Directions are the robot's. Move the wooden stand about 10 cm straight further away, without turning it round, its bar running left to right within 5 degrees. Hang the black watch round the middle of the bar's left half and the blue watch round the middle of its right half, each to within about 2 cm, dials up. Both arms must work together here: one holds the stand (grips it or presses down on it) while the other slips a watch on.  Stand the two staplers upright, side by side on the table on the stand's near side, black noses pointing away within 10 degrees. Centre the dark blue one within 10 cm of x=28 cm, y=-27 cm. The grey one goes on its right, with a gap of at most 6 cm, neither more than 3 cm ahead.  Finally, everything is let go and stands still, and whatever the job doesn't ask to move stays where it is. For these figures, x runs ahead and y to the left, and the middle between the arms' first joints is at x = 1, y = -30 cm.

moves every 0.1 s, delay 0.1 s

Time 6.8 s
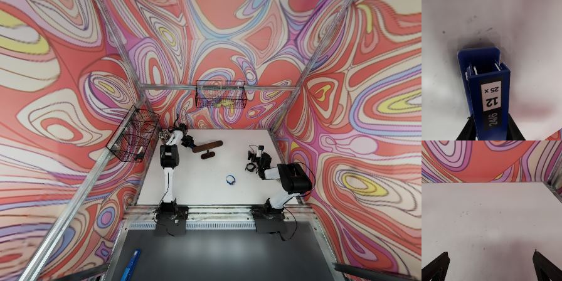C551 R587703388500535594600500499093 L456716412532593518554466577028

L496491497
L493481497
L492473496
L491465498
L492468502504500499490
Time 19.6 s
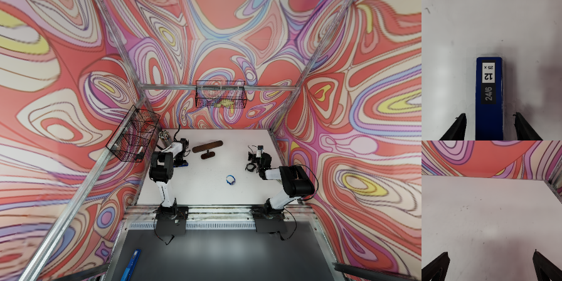C551 R586702386500540592600494503093 L428715365461592494489502599051

R476505480484483484500 L522461499503507499500
R483507485486487488500 L520467496503507499500
R482508483486486487500 L518475496504512499500
R481507481486484486500 L516485495505517499500
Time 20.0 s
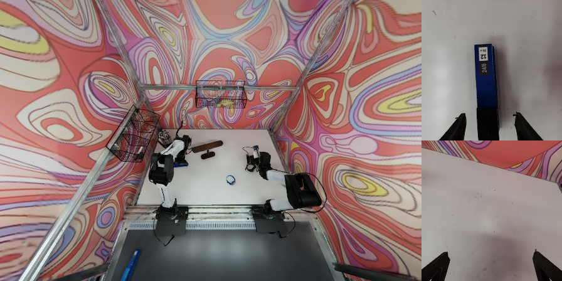C551 R581702381494551586597481518093 L434706367461592499496499600051

R477502479486481485500 L518491494506522499500
R476499479486480485500 L520495496508525499500
R477500478486479485500 L521496501510526499500
R478503476485478485500 L521496504511527500500
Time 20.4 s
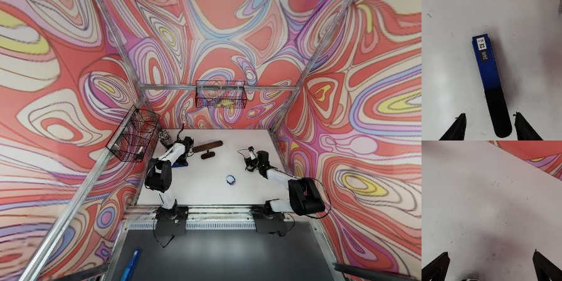C551 R575703376488563577589472536093 L439703363463592510515495599051

R478505474485478485500 L521496506512527501500
R478504474485477486500 L521496507513527501500
R478502474486476487500 L522495508513527501500
R479500474486476487500 L522495508513527502500
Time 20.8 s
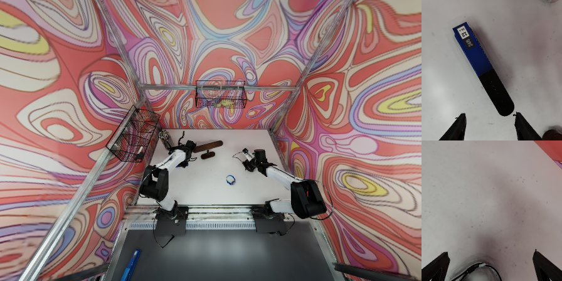C551 R569704371484574565575466557093 L444702361466590526540489591051

R478500473486476488500 L523494510514527502500
R478501473486475488500 L524494509515527503500
R479503472486475489500 L524494510515527503500
R480506471485475488500 L526494511516527504500
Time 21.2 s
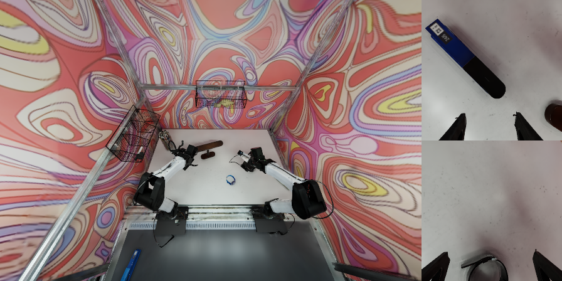C551 R562702366480582553556465575093 L450702360472587542562483576051

R481507470484474489500 L527494513517526504500
R481506470484474489500 L527493513518526504500
R482505470485474490500 L528493514518525504500
R481505469485474491500 L529491515519525504500
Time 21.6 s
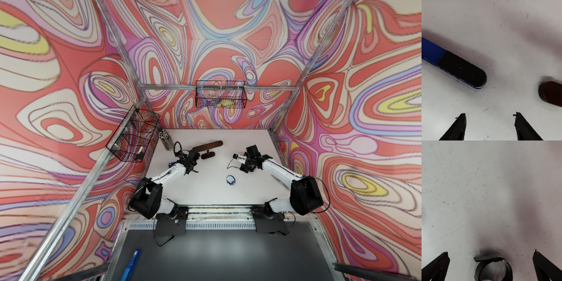C551 R556702360479590538532469590093 L456703360480580556580481556051

R482505469485474491500 L531491516520525505500
R482504469484474491500 L531490515521524505500
R483503469484473492500 L533490516523523505500
R483503468484473492500 L534488517524523504500
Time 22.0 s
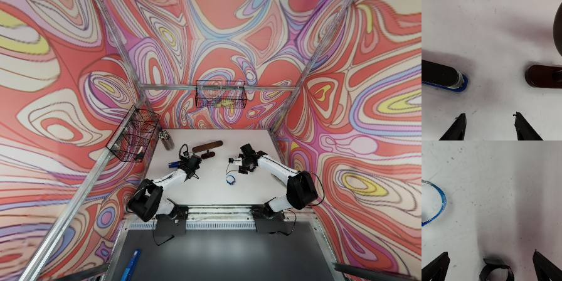C551 R550703355480595523507477597093 L463706361489572568593483533051

R484503467484473493500 L535488519525522504500
R484503466484473493500 L536489520525522505500
R485502466483473493500 L537491519525521506500
R487501467484475493500 L537489518525520505500
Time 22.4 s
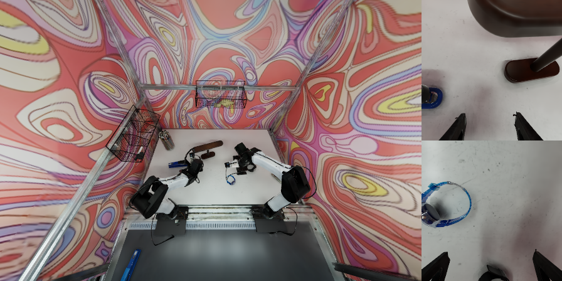C551 R544703350482598509481487597093 L471708364499561580599488510051

R492501472486481495500 L529484516522515502500
R495501472487483495500 L526481515522513500500
R496500474487485496500 L524480513521511500500
R495500475487486496500 L524485510519510500500
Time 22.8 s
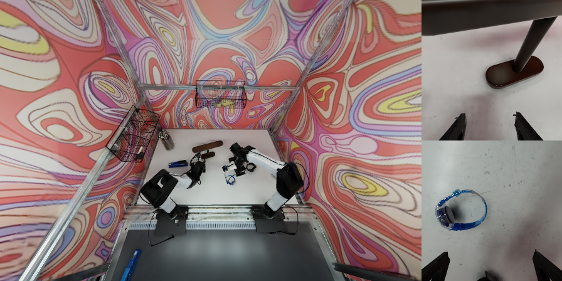C551 R540703346486599499462496593093 L478709367507549587600495495051

R495500477488487497500 L521486507516509500500
R498500479489490497500 L516484506514507498500
R499499479490491497500 L514484504514507498500
R499499480490492497500 L514486503513507498500
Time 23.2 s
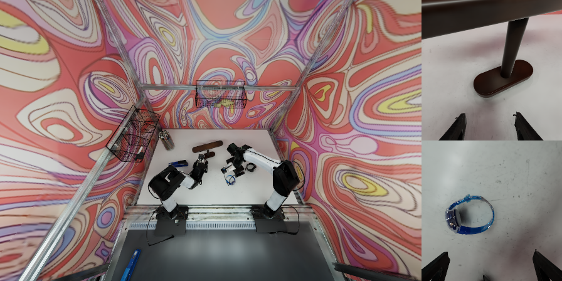C551 R538704344488599493453501588093 L482709370511541590599500488051

R498499479490491497500 L515489502512507499500
R497499480489491497500 L515489502512507499500
R499499481490493497500 L513487502511506498500
R501499483491495497500 L510486501509505497500
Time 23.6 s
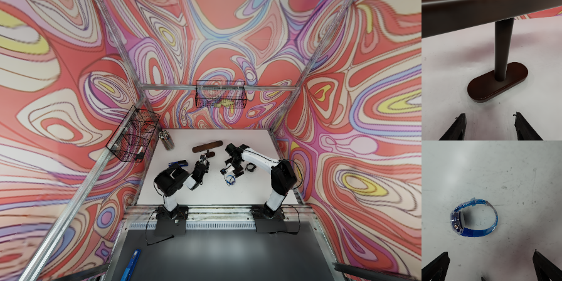C551 R536704343490599489447504585093 L484711370514537592599504484051

R503499483492497497500 L508484500508504496500
R503499484492498498500 L507486500507503495500
R503499485493498498500 L507487499506503496500
R503499485493498498500 L507489499505503496500
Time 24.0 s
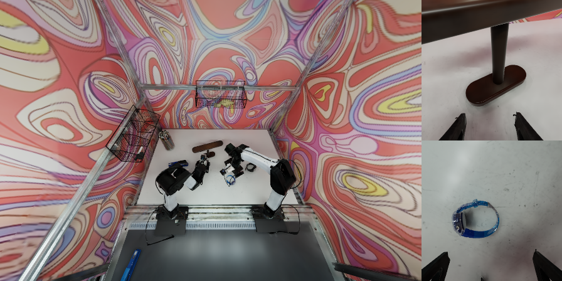C551 R536704342491599488445505584093 L485709371515534593598505483051

R503499487493498498500 L506491498505503496500
R502499490495499498500 L504492499504503497500
R502500494497500499500 L504494500503502497500
R502500496 L503495501502502498500
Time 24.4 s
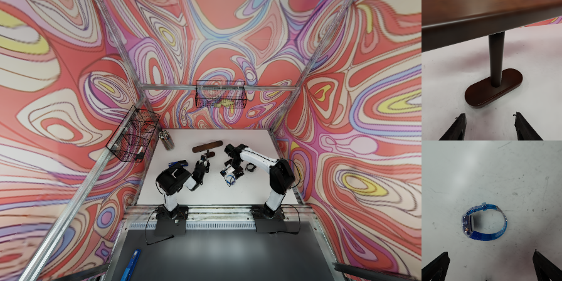C551 R536703339493598483444510582093 L486708371516530594598504482051

L502497501
hold
hold
hold
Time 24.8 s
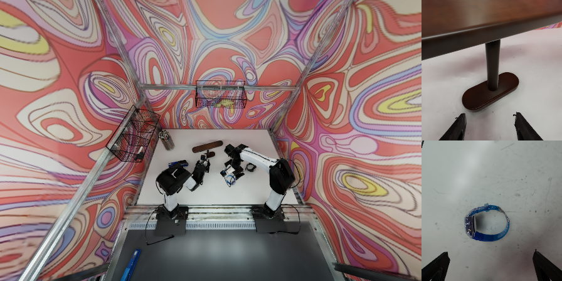C551 R536703339493598482444511582093 L487706371518528594598502480051

hold
hold
hold
hold
hold
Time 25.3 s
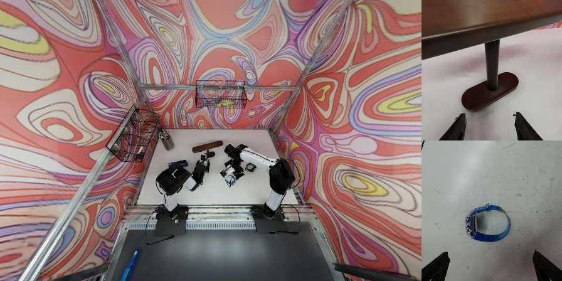C551 R536704338493598481444512582093 L487706371519528594598502480051

R499499501
R499498502
R499498502
R499498502
R499499502
R499499502
R499498502
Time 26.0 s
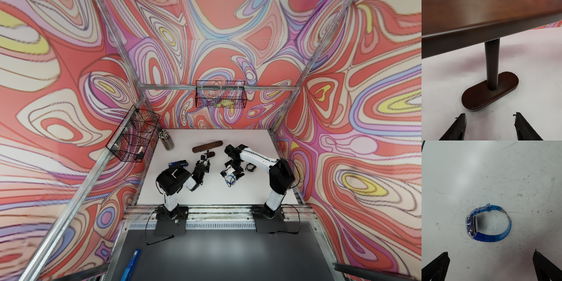C551 R537704338493598481444512582093 L487707371519529594598503480051

R499498501
R500499501
R501507497501502500500 L503500507499495500500
R502516493500504500500 L507500514499490499500
R501528490500504500500 L510499524499483499500
R498534491 L512498530500478498500
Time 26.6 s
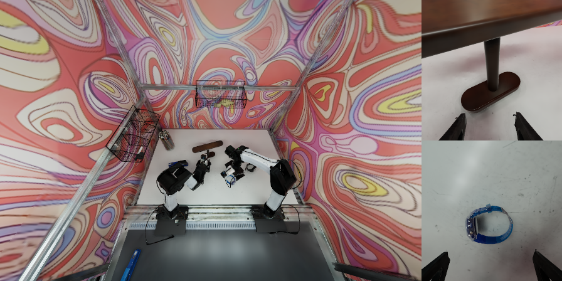C551 R537706337493598482446512583093 L489707373515530594599504483051

R495525496 L504500521500481499500
R493521499 L497503520499483500500
R494519500 L492505518499485500500
R496522497 L496502521500487500500
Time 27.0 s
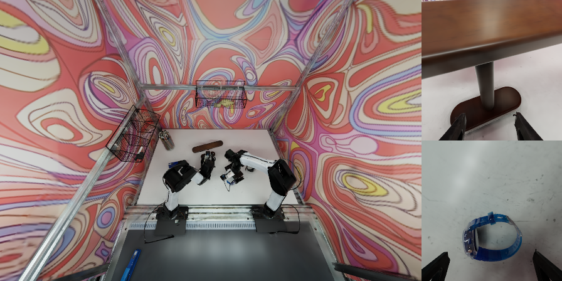C551 R537713335492598483447510584093 L492706380501529596600503498051

R497519496 L498500516501490499500
R498516497 L496499514501493499500
R499515497497500499500 L494500513500494499500
R500516495496500498500 L494499514500495498500
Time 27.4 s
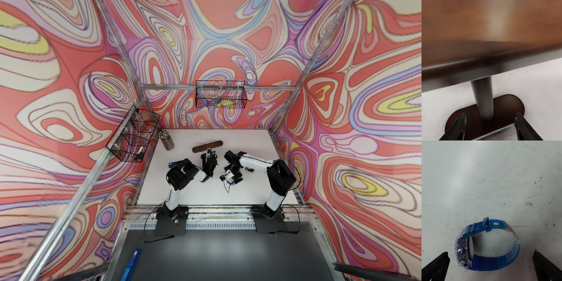C551 R536715335490598485447507585093 L493707384495529595600504504051

R501516494496500498500 L495498515501496498500
R501515493496500498500 L497499513501497498500
R501513493496500498500 L498500513
R501512494496500498500 L499499513
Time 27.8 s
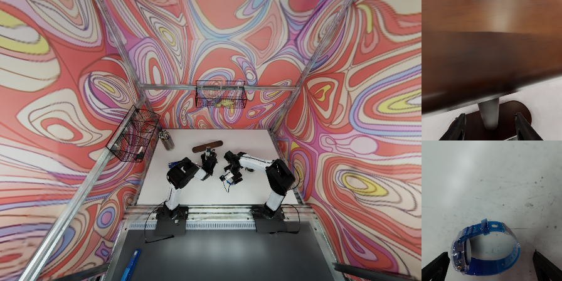C551 R536717336490598485447507585093 L492707387493530595600504506051

R501512494496500498500 L500497512
R502512494496500498500 L500497509
R502510494497500498500 L501499506
R501505496 L501499505
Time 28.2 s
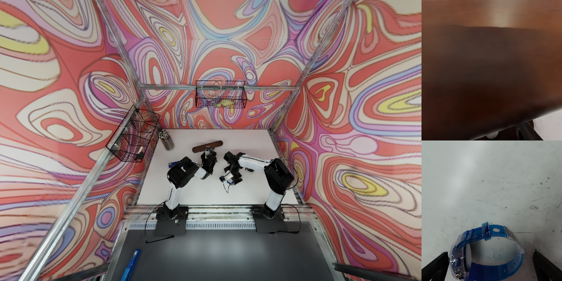C551 R536719335491598483447510584093 L492707389492529595600503507051

L501499505
L501499505
L500499504
L499500503
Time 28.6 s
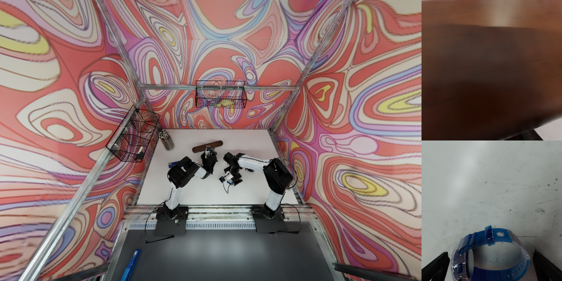C551 R536719334492598483447511584093 L492707390492529595600503507051

hold
hold
hold
hold
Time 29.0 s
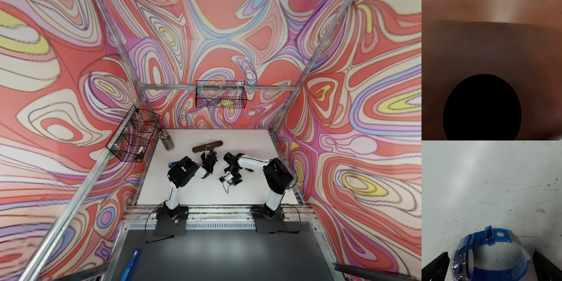C551 R536720334492598482447511584093 L492707390492529595600503507051

hold
R500500500500500500471 L501499500500500500460
R500500500500500500471 L500499500500500500460
R500500500500500500485 L500499500500500500467
L500499499500500500480
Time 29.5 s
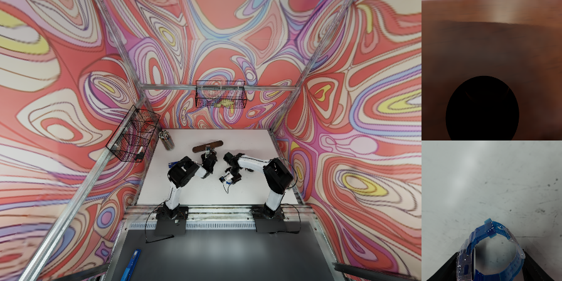C551 R536720334492598482447511584065 L492707390492529595600503508020

L500500499500500500480
L500500499500500500480
R501488502 L500492501
R502476503 L500484503500501500490
R502465509501508503500 L501483514499505500490
R502457516502515506500 L502483525499509499490
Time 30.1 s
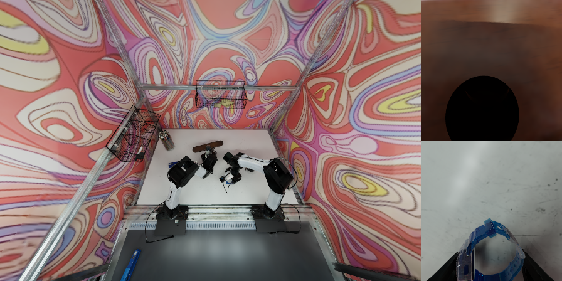C551 R536718334492598482448512584065 L492707391492530595600503507020

R502460518503521509500 L503484534500512499490
R502466519503525511500 L505485538501514499490
R500475518503526512500 L510486539504516499490
R498481518503526513500 L513487539505518499490
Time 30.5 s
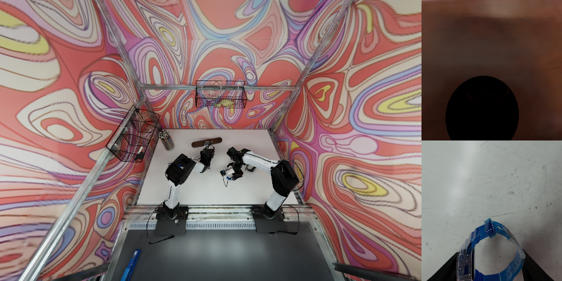C551 R537709339483598486464507593065 L490707400500535594600503499020

R498486519503527514500 L514487538506518499490
R497487521503526515500 L513487535506518500490
R495487518504520512500 L512487524506514500490
R494485520504519513500 L511490515506511500490
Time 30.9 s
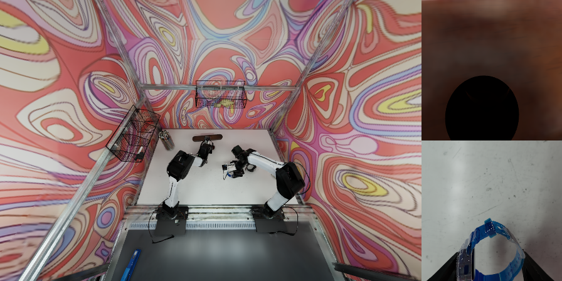C551 R538708342471595492488505599065 L491707412513534593599501485020

R494484522504521515500 L511492510506509500490
R496483524504523516500 L510494508506507500490
R496483524505522516500 L507496506505505500490
R494482523505518515500 L505497504504503500490
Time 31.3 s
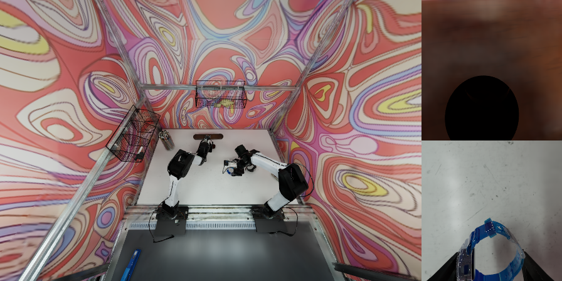C551 R538707346462592498508505600065 L492707415519533592598502479020

R493484518505512512500 L504497503504502500490
R494484518505511511500 L503499503503502500490
R495484517505510511500 L503500502503502500490
R497484517505511511500 L503501502503502500490
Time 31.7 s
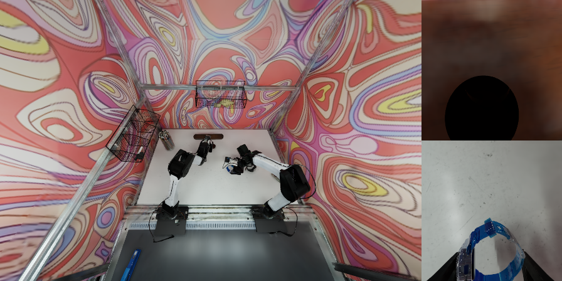C551 R537707349454589504520506598065 L493707415520532593598502478020

R497483519505512512500 L503502502
R497482517505510511500 L503502502
R497483514506507509500 L502502501
R497483512506504507500 L502502501
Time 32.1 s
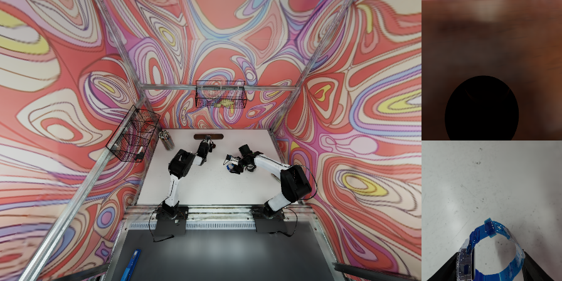C551 R537706352450586508529509595065 L493707415520530593597502478020

R497484510506502505500 L502502501
R498485510506502504500 L502502501
R498485509506502504500 L502502501
R498487508506501504500 L501502500
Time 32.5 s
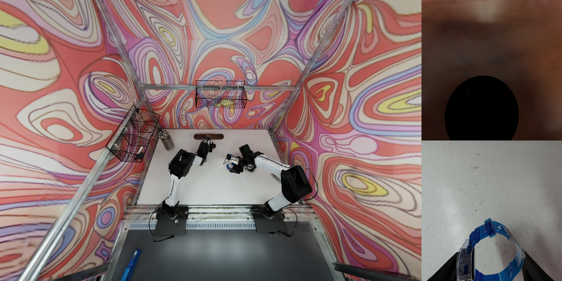C551 R536705353448585510531508595065 L493707415521529593597502477020

R499491506504501503500 L501502500
R500497503 L500502499
L500502499
R500502499 L500502499
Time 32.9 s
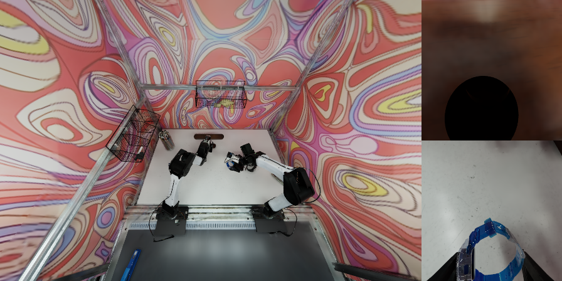C551 R536702355445582514532505595065 L494707416522529593597502477020

R500502499 L500502499
R500502499 L500502499
R500502499 L500502499
L500502499
L500502499
L500502499
L500502499
L500502499
L500502499
L500502499
L500502499
L500502499
L500502499
L500502499
L500502499
R500499504499504503500 L500502499
R500498509499508506500 L500502499
R500496514498513511500 L500502499
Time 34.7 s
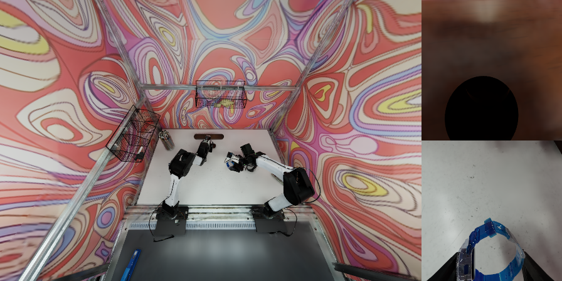C551 R536702355445582515534506594065 L494707416522529593597502477020

R500494520498517515500
R499491523498518518500
R497487526499518520500
R495485528500517522500 L499502500
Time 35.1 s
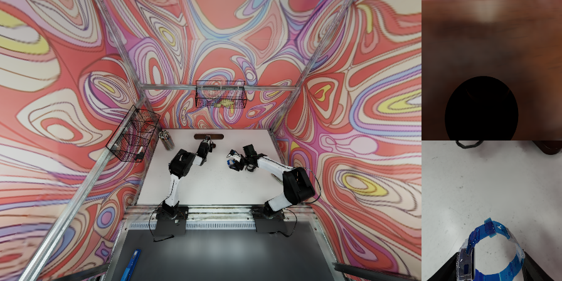C551 R537703359438576522548514587065 L494707416522529593597502477020

R495484529499517523500
R495485530499516524500
R495485531498515525500
R496486531497513525500
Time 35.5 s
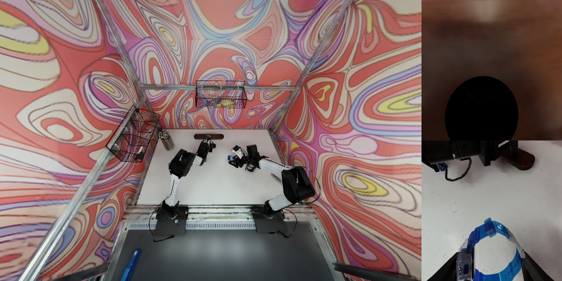C551 R537701366429563532558527577065 L494707416522528593597502477020

R496484532498512526500 L500502499
R496481534498510527500
R496481533498509527500
R497479535498506528500
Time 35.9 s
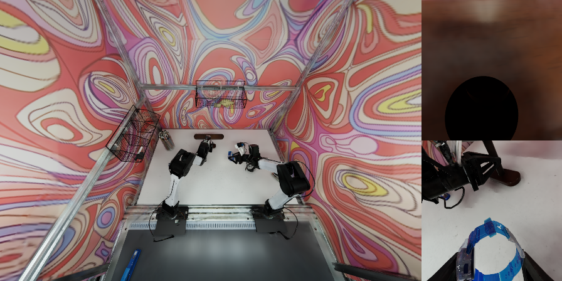C551 R536700375421547539560546566065 L494707416522528593597502477020

R497477535498505528500
R498475537497502528500
R497470540498500528500
R498465544499497528500
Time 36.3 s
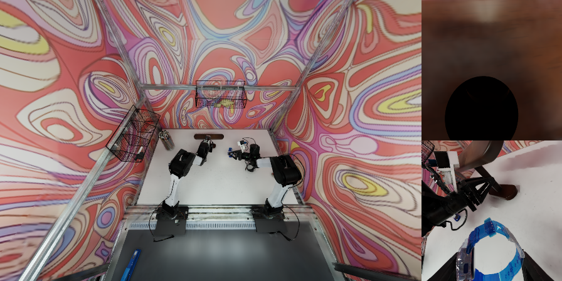C551 R536700383414530540549567556065 L494707416522528593597502477020

R499466542498495527500
R499468541496492525500
R500470538495490522500
R500475526498491516500
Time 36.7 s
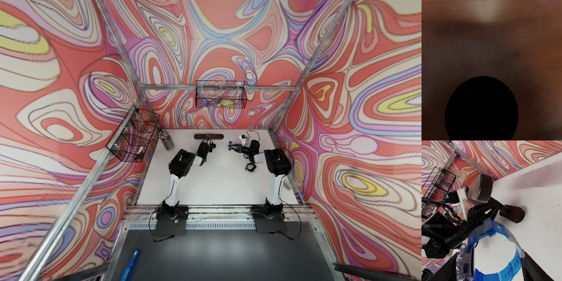C551 R536695397407509536528581551065 L494707416522528593597502477020

R501478522497491512500
R501482518496491509500
R501485522497492508500
R503489519497493507500
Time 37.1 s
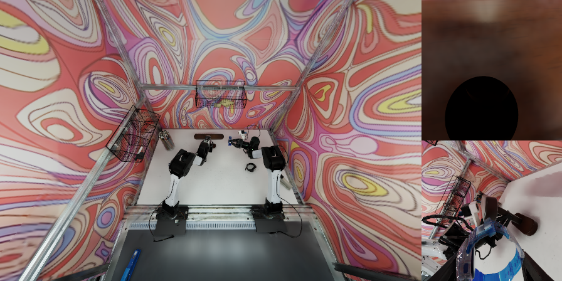C551 R535690404403499526512587548065 L494707416522528593597502477020

R503494514497495505500
R503495512497496503500
R502493512499497503500
R503493514500498502500
